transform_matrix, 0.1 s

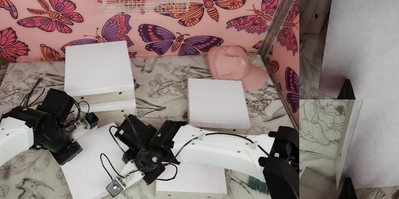R 195 32 90, 14 30 -94, 68 67 31, 0. L 247 221 102, 23 -9 -97, -74 -66 -11, 0. Camera -117 1 803, 62 -1 -78, 0 -100 1
right matrix: -0.724 0.676 0.137 0.195 0.681 0.669 0.299 0.032 0.111 0.310 -0.944 0.090; gripper: 0.000
left matrix: 0.631 -0.741 0.228 0.247 -0.744 -0.662 -0.092 0.221 0.219 -0.112 -0.969 0.102; gripper: 0.000

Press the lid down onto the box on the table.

right matrix: -0.711 0.676 0.194 0.204 0.696 0.637 0.332 0.044 0.101 0.371 -0.923 0.086
left matrix: 0.636 -0.735 0.237 0.254 -0.741 -0.667 -0.081 0.219 0.217 -0.124 -0.968 0.086
